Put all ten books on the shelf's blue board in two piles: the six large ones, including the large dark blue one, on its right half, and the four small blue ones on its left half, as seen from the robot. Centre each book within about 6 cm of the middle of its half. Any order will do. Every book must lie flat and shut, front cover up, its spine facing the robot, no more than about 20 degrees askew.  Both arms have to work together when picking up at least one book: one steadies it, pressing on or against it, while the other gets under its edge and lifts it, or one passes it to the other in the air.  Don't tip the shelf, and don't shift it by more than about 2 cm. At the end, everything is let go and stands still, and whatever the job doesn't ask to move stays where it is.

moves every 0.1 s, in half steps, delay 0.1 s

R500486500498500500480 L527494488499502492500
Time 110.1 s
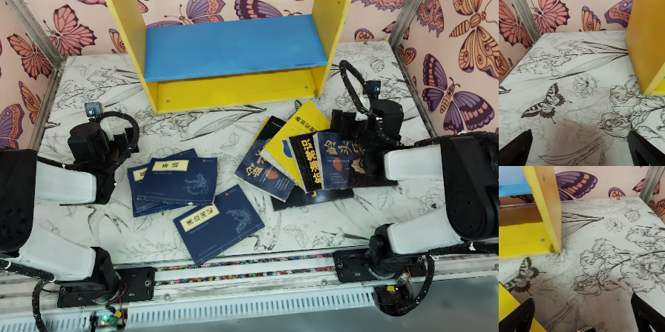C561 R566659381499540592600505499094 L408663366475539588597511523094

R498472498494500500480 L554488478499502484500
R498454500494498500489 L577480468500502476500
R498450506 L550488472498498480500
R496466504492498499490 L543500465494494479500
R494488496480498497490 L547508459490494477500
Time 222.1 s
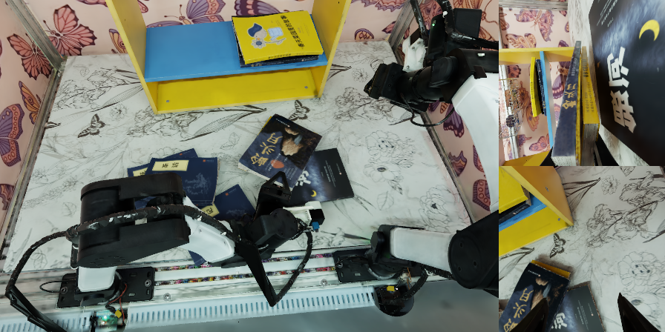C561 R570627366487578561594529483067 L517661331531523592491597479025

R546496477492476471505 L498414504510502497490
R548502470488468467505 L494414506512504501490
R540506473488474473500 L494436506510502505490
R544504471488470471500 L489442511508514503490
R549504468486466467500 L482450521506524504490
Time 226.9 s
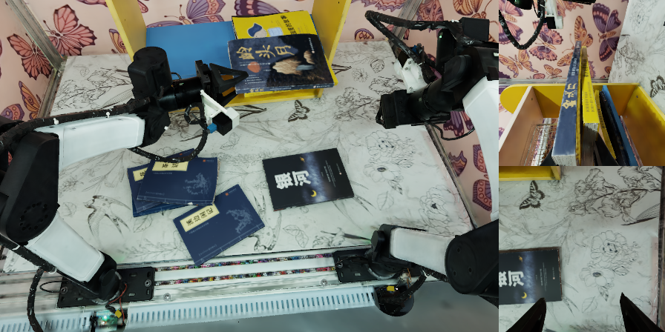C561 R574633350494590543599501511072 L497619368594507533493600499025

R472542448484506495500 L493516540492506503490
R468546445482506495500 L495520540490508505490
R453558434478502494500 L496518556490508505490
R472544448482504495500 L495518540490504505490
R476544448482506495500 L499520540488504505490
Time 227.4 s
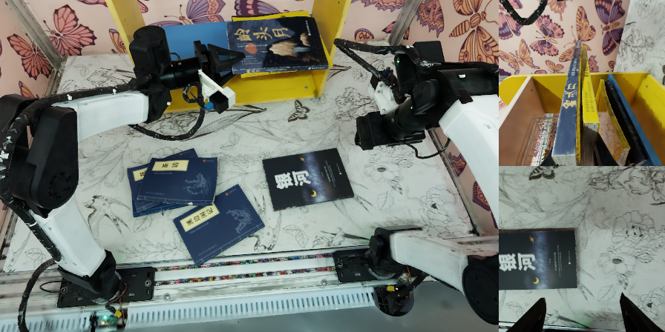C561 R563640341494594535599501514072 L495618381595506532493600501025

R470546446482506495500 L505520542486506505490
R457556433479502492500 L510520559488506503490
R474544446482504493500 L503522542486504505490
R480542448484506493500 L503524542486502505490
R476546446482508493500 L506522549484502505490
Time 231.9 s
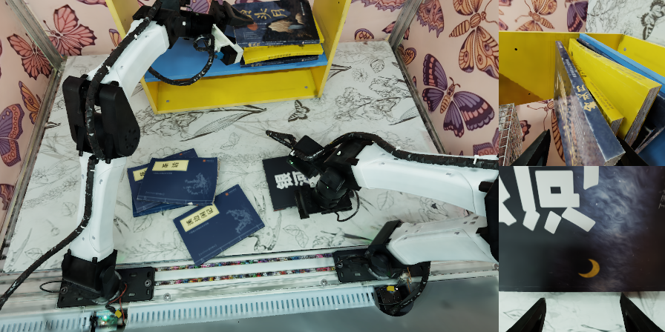C561 R539678315499600507599499517072 L497625413588537528465593489059

L500508496
L498508496
L498508498
L500508498
L500508498
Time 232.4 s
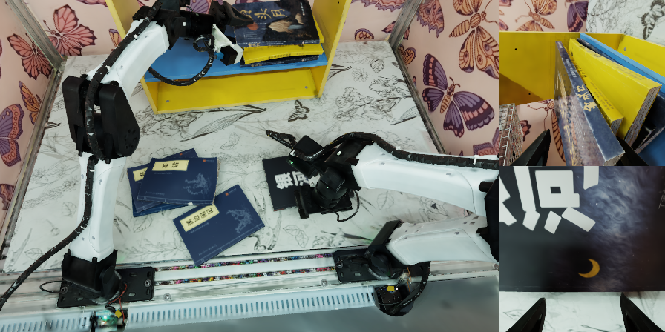C561 R539678315499600507599499517072 L497625413588537529465593489059

L500508498
R495502520 L479508490492498495500
R489504541 L459508483489498491500
R483504569500502500500 L455522479487498491500
R471496592502502502500 L455532487487498491500
R470494580506500504500 L464534499490496495500
R469494586508498505500 L462510497498496494500
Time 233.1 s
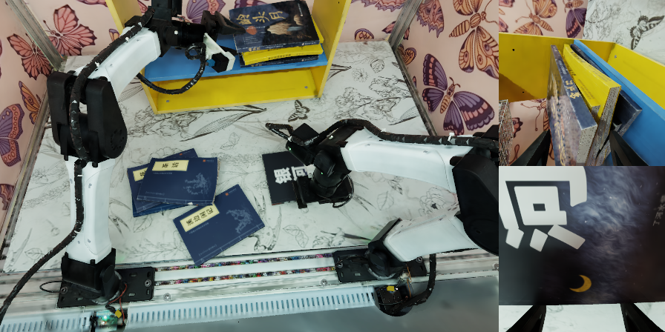C561 R539680322502600502599497514072 L491631408589537526467592480059

R473494588508498505500 L455476489505496492500
R476494578508500503500 L455476489503496492500
R478494579508500503500 L462468471504496494500
R478494577508498503500 L476462452506498494500
R480496581506500502500 L483458437508498497500
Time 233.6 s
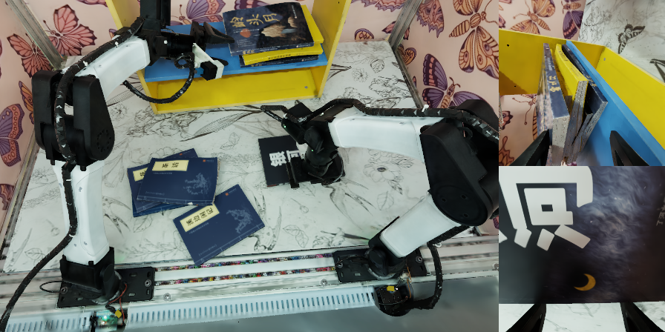C561 R535679335501600503599498513072 L485633401589537525469592474060

R481496591506500502500 L489456461475486484500
R481496597 L494456494444472472500
R484496577 L497458512448472472500
R484498579504500500500 L499460514432466467500
R484498581 L499460514418460464500
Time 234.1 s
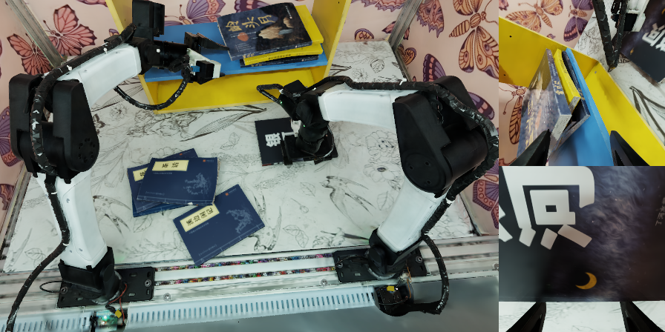C561 R532679349500600504599499512072 L484633394589538524481581445060

R486500573 L499460514436468469500
R488500575 L499460514426464464500
R491498572 L499460514413458461500
R488500575 L499460514395452456500
R488502573 L499458516387448453500
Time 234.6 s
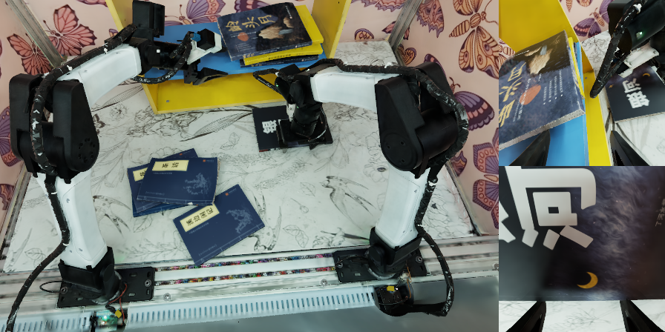C561 R529678363500600504599499512072 L484633394590536525514530406060

R494504548 L499458516383446451500
R498504528 L499458516381446451500
R501490512520500501500 L499456516381446451500
R504474502534500505500 L499456516381446451500
R509466513548500506509 L499456516381446451500
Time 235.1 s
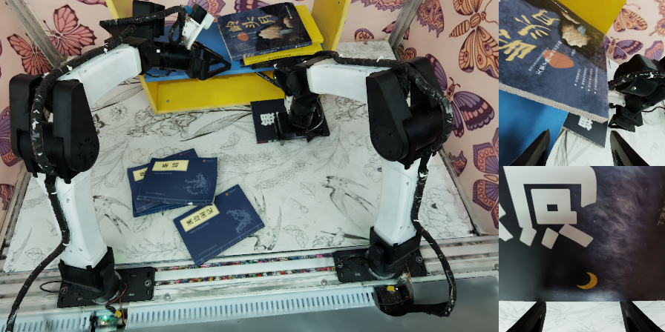C561 R530679365500600505599499512072 L484632393589536527542454422060

R507454537558500508509 L499456516381446451500
R503462562563500511511 L499456516383446451500
R505470571564500509507 L499454518383446451500
R507470573562498509510 L512472499423448460500
R506464577562498509507 L526490478462450473500
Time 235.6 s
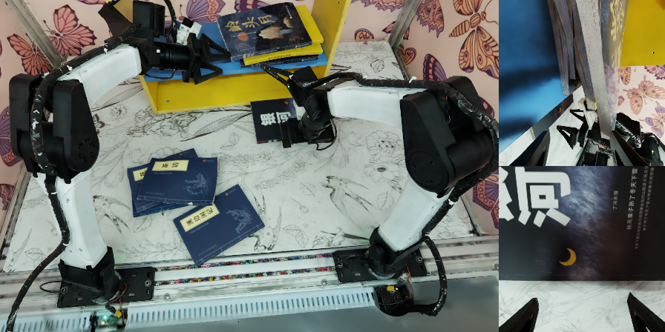C561 R534676365497595530599500513088 L484632394588537529539408500060

R505462573554500508500 L523488482493458485500
R499462562538536525500 L537470491519458491500
R494464552525572542500 L536458503533454492500
R493468542517576545500 L526462506533460494500
R495474534510590553500 L528474502529456492500
